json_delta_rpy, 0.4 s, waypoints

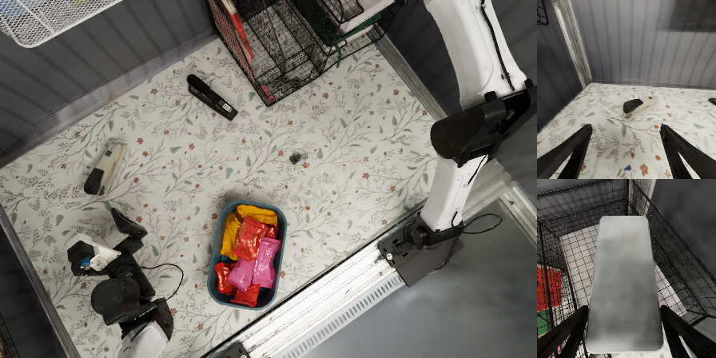R 560 -472 242, 62 -29 -73, -41 -91 1, 87. L 431 309 128, 98 11 -16, 11 -99 -1, 88. Camera 231 -6 774, 13 -9 -99, -55 -84 0

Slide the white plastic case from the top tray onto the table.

{"right": {"position": {"x": -3.1, "y": -2.5, "z": -2.1}, "rotation": {"roll": -0.9, "pitch": -0.3, "yaw": -0.5}, "grip": 1.00}, "left": {"position": {"x": 0.0, "y": -0.1, "z": 0.2}}}
